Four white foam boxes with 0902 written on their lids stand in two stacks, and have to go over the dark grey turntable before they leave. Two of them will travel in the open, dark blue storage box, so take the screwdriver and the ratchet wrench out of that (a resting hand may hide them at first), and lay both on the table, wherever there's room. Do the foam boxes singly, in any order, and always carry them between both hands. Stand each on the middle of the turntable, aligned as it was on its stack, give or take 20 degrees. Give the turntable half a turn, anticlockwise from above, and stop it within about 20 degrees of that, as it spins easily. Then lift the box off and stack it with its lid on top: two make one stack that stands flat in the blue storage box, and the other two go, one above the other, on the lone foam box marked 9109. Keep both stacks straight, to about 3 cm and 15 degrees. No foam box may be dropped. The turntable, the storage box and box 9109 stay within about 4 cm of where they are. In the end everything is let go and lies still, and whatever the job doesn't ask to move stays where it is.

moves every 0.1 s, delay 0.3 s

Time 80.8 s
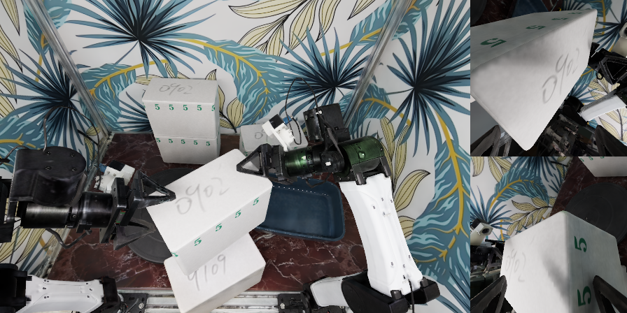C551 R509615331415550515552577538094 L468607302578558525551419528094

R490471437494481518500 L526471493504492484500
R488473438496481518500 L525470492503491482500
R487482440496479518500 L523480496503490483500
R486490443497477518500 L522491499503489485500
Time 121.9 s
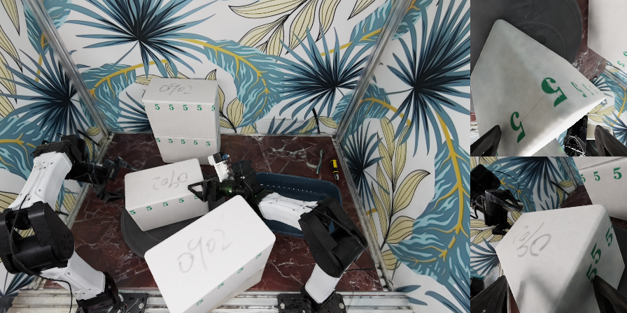C551 R470674361409528531541560569094 L416672360563575522537447576094

R482432475510485516500 L527453500503499481500
R484431475510485516500 L529450499503498480500
R487432477508482516500 L534445499503497478500
R490431479507480516500 L538436499504496477500
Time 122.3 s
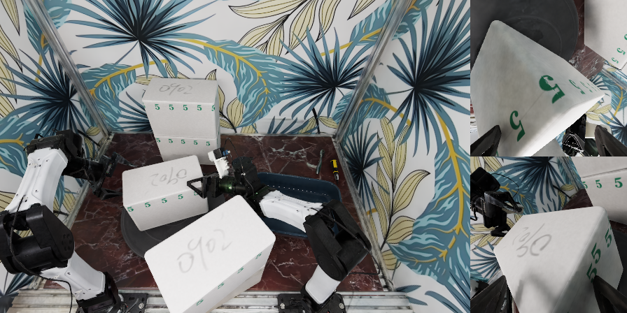C551 R470668362409526531541561568094 L416666360563575522535447577094

R494430482506476516500 L545430501507497476500
R491439477507477515500 L542441501507499477500
R492443475506475514500 L544442502508499476500
R488455469505475512500 L538454503507500477500
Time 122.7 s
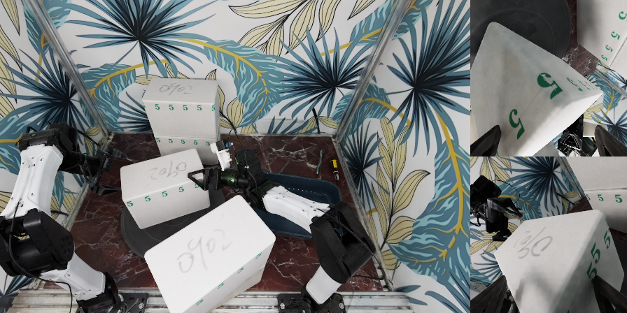C551 R471659365407521531537563568094 L418657359563573526530447579094

R491451470504472513500 L543447504509502476500
R494446472504470514500 L548438505512503475500
R497442473504468514500 L552431504514505474500
R491454468504469511500 L545438505514506476500
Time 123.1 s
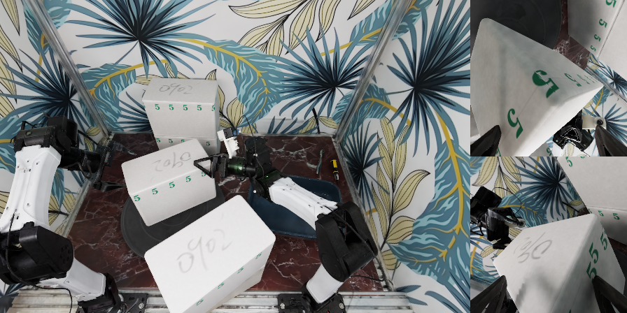C551 R476651369405515528531565570094 L423649358565570529523446581094

R490457464504468510500 L543437504514507476500
R491458464503467509500 L542437505513508476500
R494454466502467509500 L545433504514509475500
R496448465503467508500 L545430504515511474500
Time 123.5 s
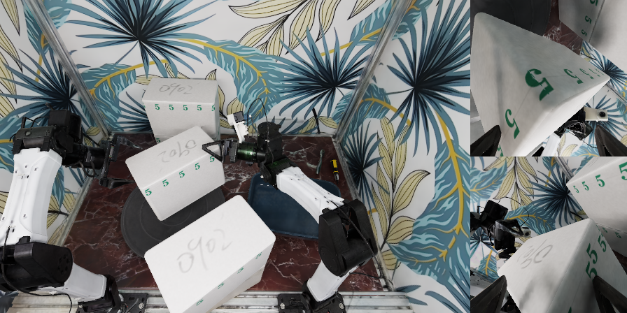C551 R481638374403507524522566572094 L431640356569565532517443580094

R497446462504468507500 L542430504515511475500
R497446461504469506500 L538429504516512476500
R497450461503471504500 L536429504516512477500
R496454460502473502500 L533431503516512478500
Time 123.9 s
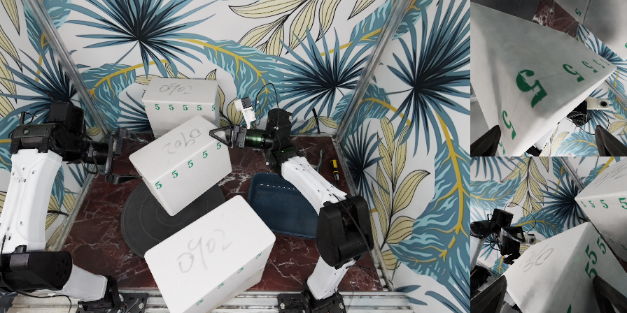C551 R486627379401500517512567573094 L439631354575558531512441580094

R497456461501474501500 L530434503515512479500
R498456459501476500500 L526437504515512480500
R498456459501478499500 L524437504516513481500
R499456454500480498500 L522438502517513482500
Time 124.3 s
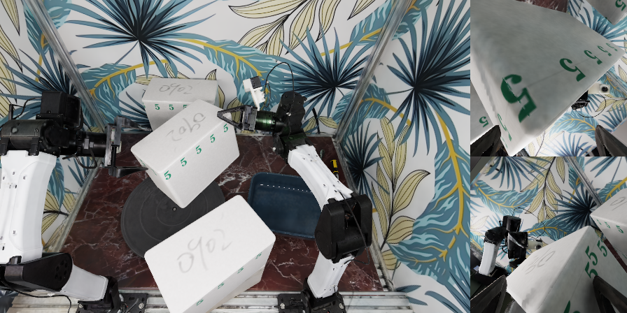C551 R491611380401492510503566575094 L447616351583546530507437577094

R499454450499480498500 L520438499518512483500
R497457446499481497500 L517439495518511484500
R496456442500481497500 L515439492519510485500
R493458437502482496500 L512439489521509487500
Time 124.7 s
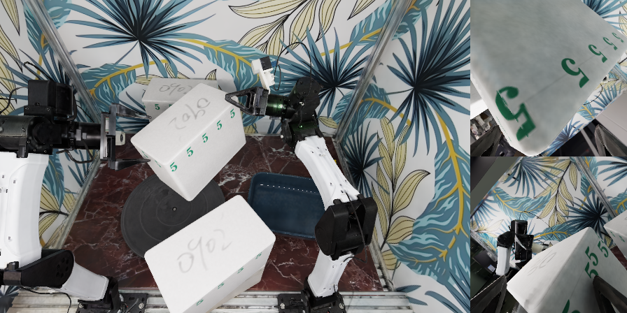C551 R495596377401488506497564576094 L452602347590534527503434575094

R492459433502483496500 L511441487521508489500
R491463430502485496500 L509446486521506491500
R492464427503487497500 L509453486518504493500
R492470434504487498500 L506468498515501495500
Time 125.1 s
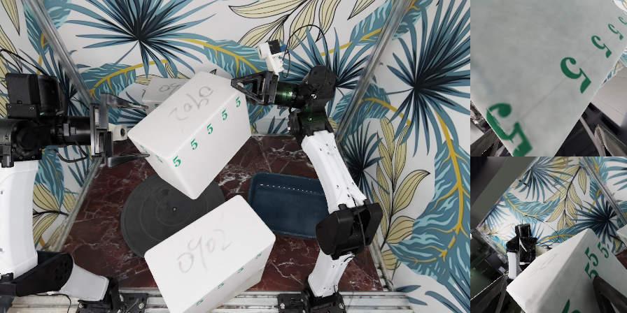C551 R498583372401486503493565575094 L456589339595521522499431573094

R494474430506488498500 L505477500512501497500
R496479426506489497500 L505487501508500498500
R500484421506491496500 L507493501508500500500
R503488417506491496500 L508498500509500501500
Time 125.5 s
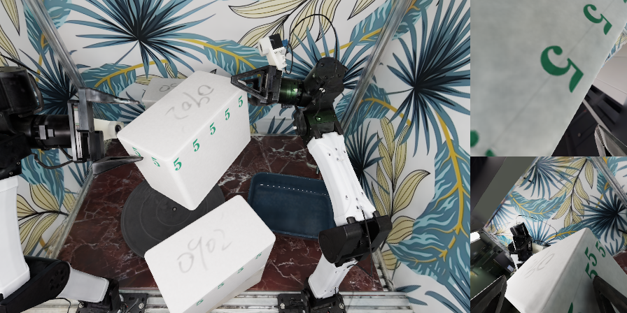C551 R498577363401488501492568572094 L459577327598512515499426567095

R500490430506490497500 L505500513509497502500
R497494445505489498500 L503501525508495502500
R499499449504491497500 L506503528508495502500
R503504444502492496500 L509505524508497503500
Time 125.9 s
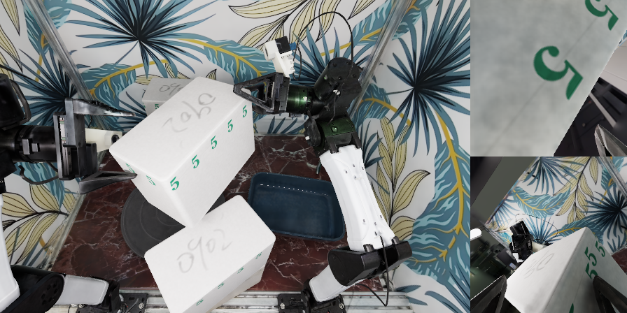C551 R500573350401490503495568573094 L461574314599510506503425566095

R504501445503492496500 L509505525508496503500
R508494435506492497500 L508503520510496502500
R511492430507492497500 L510502519510497502500
R509493437506491498500 L510502523510496502500
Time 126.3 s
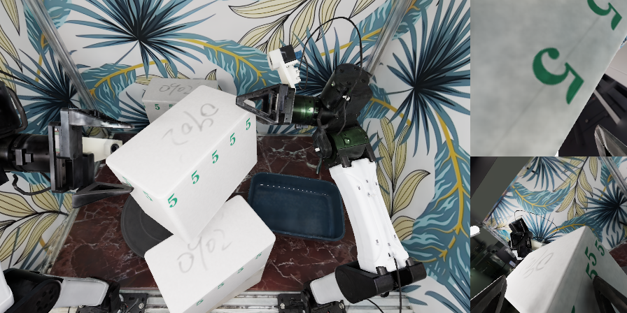C551 R502575343400493505499569573094 L462574308599510501507425566095

R510494435506491497500 L512501522510497501500
R511497434505491497500 L513501522511498501500
R508498443504490497500 L513501527511496501500
R509496440504490497500 L514497527512496500500
